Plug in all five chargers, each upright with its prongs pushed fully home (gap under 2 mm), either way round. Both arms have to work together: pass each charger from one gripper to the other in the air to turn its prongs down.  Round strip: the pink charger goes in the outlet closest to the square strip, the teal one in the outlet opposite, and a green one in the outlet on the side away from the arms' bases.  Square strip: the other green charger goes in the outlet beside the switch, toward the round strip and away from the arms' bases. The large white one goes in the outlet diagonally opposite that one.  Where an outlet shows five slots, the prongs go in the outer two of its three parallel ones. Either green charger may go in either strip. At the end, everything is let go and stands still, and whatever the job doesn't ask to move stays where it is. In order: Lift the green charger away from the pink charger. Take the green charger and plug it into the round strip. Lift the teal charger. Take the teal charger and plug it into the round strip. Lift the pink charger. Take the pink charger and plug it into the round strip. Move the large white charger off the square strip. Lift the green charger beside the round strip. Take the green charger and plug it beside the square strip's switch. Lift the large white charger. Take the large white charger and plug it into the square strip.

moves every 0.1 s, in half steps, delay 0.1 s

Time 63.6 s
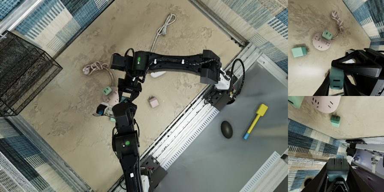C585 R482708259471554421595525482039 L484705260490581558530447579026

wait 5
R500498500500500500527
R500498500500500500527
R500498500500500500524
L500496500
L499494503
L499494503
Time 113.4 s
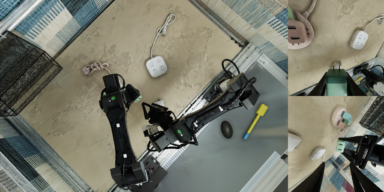C585 R508707258443555561433426503058 L493719269536591520564460565039

L521486491482474483490
L512490492489486491490
L509490496493492493490
L508490497496494493490
L507490500497496495490
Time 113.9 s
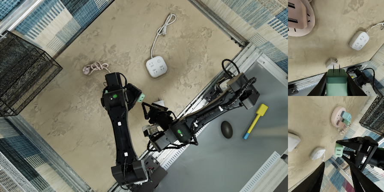C585 R508707258442554561433426503058 L497717269540590517550463579039

L506492498
L504496499
L503500498
hold
hold
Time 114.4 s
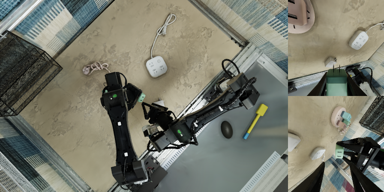C585 R508707258442554561433426503058 L498716269541590516547463580039

hold
R489502512
R478504522497500502500
R473510528
R473514525
R477514515495496503500
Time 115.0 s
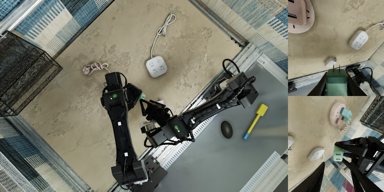C585 R505708263443553563434425504058 L498716269542589516547463580039

R477514508494496502500
R478514507494496502500
R476514507494496502500
R478518510494496499500
R481522510494494499500
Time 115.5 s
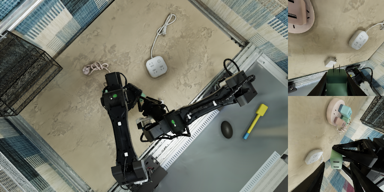C585 R501710267443553563435424504058 L498716269542589516547463580039

R484518505496494498500
R489514502
R492506498 L501500494
R494506499 L501500494
R494506499 L501500494
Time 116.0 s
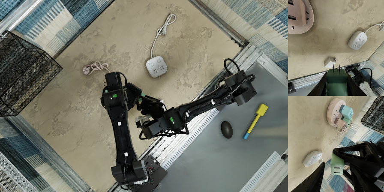C585 R499712268442553562434425503058 L498716270541589517547463580039

R494506499 L501500494
R494504499
R497502499
hold
hold
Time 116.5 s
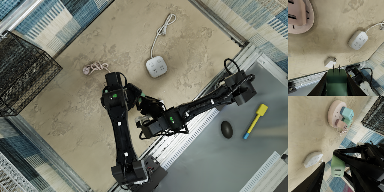C585 R499713267442555560434425504058 L498716269541589517547463580039

hold
hold
R498498501498502501460
R498498501498502501460
R502500499500500500462
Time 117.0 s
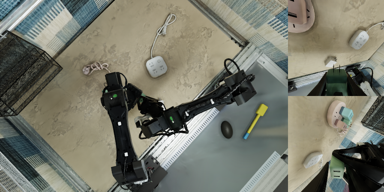C585 R499713268442555560434425504032 L498716269542590516548464580039

R499496498501500502475
R499496498501500502475
R499498498501500502475
R499496498
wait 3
L499500503502500499527
L499500503502500499527
L499500503502500499524
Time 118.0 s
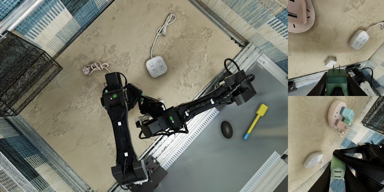C585 R499713268442555560434425505026 L498716269542590516548464580052

hold
hold
hold
hold
L488482501
L476462499
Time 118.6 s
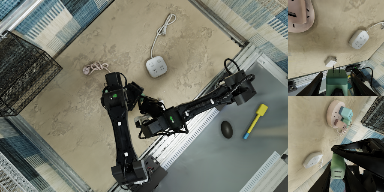C585 R498713268442554560435424505026 L498716269542589516548464580065

L461442499
L447432499501498502500
R499504520497506495490 L420454484495488503500
R495508539492510491490 L399478471491480504500
R493514577483522485490 L369502455487470506500
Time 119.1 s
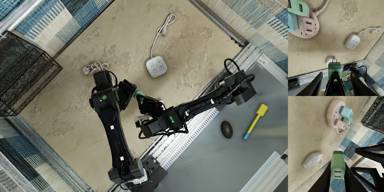C585 R498712269442554561434425505026 L489706269540589520546461580065

R492524604474528479490 L349514446488464510500
R503536620462536472490 L352522442488466515500
R516546626453538469490 L364528439488468518500
R536550620442542467490 L401540445484482520500
R552550614433544468490 L433548453482494524500
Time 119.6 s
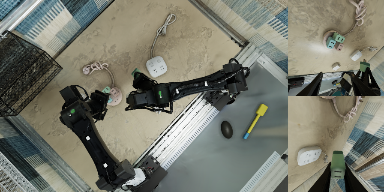C585 R496712293461565565434431529026 L464707260533591525527466590065

R566544586422544470490 L486552478481516529500
R576540560415544473490 L523552499483534535500
R572530503411536475490 L574550518485554539500
R564522460410530476490 L604544527488566544500
R553520424416522479490 L619532527494570545500
